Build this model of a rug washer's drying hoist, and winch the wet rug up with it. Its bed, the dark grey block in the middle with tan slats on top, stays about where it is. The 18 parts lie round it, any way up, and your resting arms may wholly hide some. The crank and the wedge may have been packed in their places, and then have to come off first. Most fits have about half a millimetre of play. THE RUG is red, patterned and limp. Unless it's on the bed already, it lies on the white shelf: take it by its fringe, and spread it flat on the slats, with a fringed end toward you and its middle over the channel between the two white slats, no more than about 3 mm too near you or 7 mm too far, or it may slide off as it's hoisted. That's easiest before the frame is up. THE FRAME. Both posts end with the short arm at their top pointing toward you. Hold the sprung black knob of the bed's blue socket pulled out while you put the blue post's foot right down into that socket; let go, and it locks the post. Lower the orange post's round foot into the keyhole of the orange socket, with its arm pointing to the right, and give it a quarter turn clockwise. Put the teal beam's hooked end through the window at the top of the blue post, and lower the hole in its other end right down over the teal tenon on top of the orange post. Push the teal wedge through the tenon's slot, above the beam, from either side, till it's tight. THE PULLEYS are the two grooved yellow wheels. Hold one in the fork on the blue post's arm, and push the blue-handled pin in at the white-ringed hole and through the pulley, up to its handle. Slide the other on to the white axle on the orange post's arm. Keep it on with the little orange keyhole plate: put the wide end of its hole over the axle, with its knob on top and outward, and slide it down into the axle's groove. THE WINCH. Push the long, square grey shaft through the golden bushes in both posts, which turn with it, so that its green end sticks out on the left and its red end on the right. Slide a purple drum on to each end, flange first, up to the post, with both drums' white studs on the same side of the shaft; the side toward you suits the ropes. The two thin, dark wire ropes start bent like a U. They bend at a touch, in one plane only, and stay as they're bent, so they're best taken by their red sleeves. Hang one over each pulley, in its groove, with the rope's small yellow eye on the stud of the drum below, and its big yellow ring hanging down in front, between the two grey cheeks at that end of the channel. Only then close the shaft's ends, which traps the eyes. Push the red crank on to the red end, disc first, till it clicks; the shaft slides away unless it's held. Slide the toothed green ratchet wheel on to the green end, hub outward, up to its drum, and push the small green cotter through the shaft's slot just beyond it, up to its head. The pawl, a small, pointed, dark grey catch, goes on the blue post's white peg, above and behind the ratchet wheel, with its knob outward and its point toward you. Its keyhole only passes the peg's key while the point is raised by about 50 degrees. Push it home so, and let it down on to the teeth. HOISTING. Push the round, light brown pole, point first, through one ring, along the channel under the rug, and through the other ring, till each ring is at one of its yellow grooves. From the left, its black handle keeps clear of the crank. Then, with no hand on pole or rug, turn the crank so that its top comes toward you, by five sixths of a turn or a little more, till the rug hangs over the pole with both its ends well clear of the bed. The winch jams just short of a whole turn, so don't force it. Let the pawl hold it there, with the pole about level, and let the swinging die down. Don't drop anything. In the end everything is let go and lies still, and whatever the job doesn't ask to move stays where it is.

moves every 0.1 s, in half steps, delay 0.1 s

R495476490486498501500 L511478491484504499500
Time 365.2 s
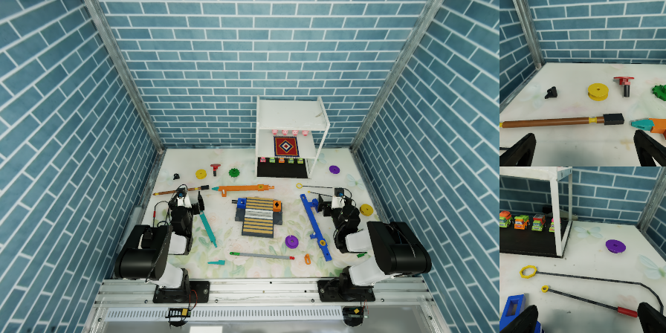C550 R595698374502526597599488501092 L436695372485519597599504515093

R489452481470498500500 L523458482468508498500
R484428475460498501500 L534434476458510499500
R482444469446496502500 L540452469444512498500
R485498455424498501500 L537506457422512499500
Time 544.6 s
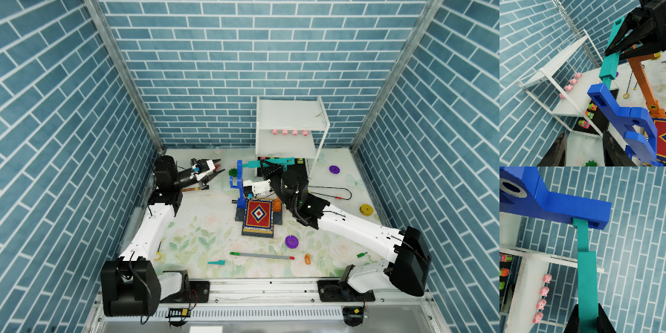C550 R514636372457510590478403500014 L479642368586507551539554426035

R480496497
R480498497
R480498497
R486498497
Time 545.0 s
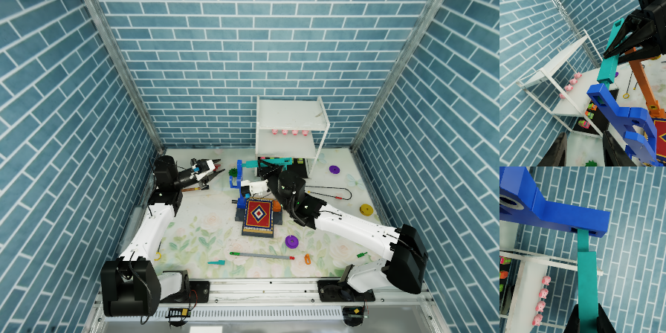C550 R512636372457509590478402499014 L479642368586507551539554426035

R490498497
R492498497
R492498497
R494496496
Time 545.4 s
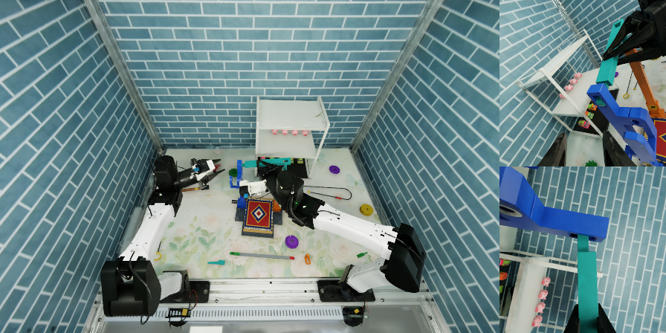C550 R511636372458509590478402499014 L479642368586507551539554426035

R498498496
hold
hold
hold
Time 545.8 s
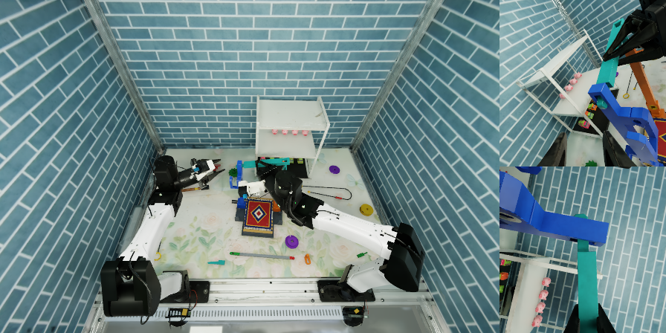C550 R510636372458510590477403500014 L479642368586507551539554426035

hold
R500504500502500504490
R500510498502500506490
R500510498502500506490
R500514498503500514490
R500520500503500522490
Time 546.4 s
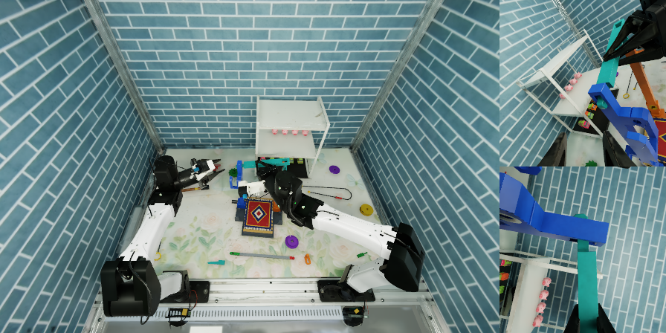C550 R510636372458509590478402500014 L479642368586507551539554426035

R500518500503500520490
R502520500501500522490
R502522500501500522490
R502520500501500518490
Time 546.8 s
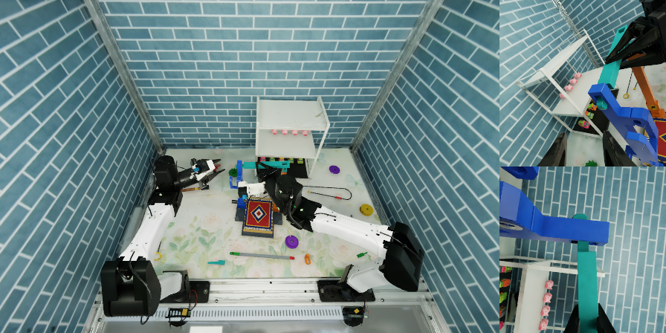C550 R510638372458505590487401499014 L479642368586507551539554426035

R502522500503498518490
R504524500503498520490
R504520500503498518490
R502510500503498514490
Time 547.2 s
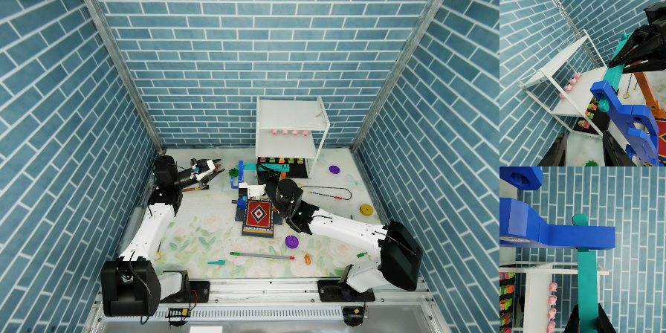C550 R511640371458501591495400498014 L479642368586507551539554426035

R502508500501498508490
R504508500
R504506500
R504506500
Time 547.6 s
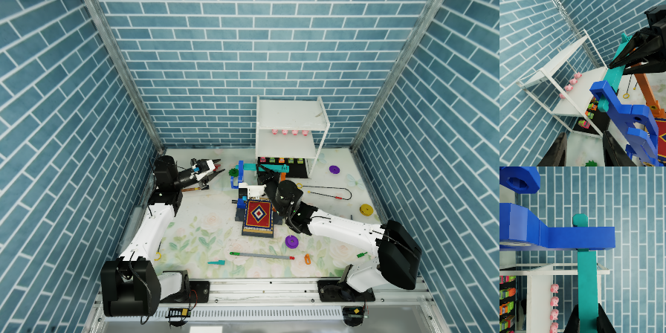C550 R511641372458499591498400499014 L479642368586507551539554426035

R502506500
R500504500
hold
R500504500
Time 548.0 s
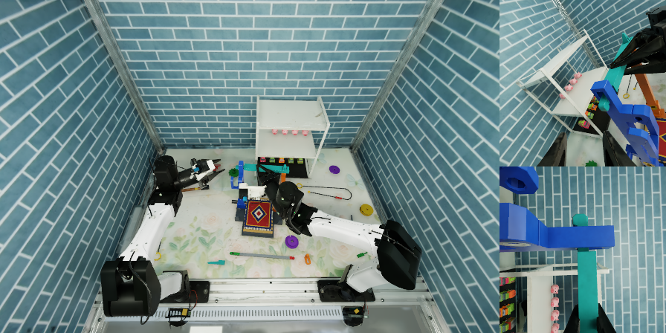C550 R511641371457498590501400498014 L479642368586507551539554426035

R500504502
R502506502
R502506502
R500504500
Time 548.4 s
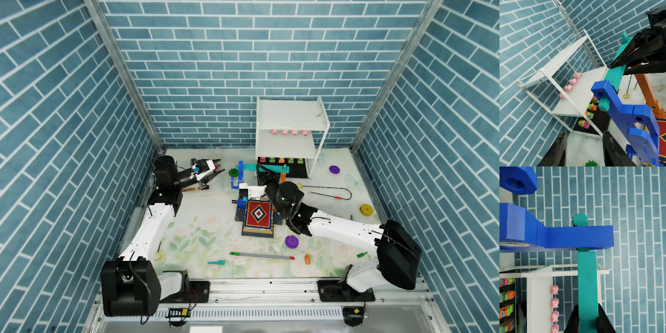C550 R511641371457497590501400497014 L479642368586507551539554426035

R500506500
R500506500
R500506500
R500506500
R500506500
R500504500
R500504500
R500504500
R500504500
R500504500
R500504500
R500504500
hold
R500500500
R500500500500500500516
R500500500500500500516
R500500500500500500513
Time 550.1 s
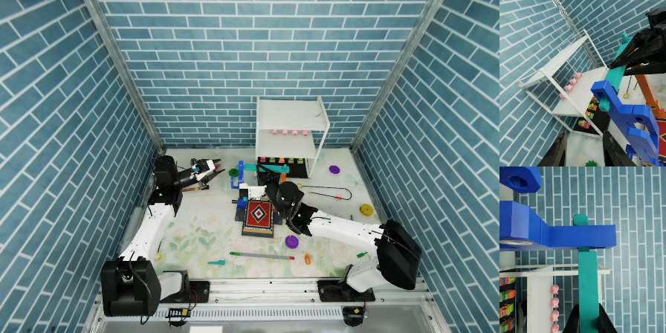C550 R511642371457499590499400498021 L479642368586507551539554426035

R500488500
R500486500
R500486500
R511486477
R521488454
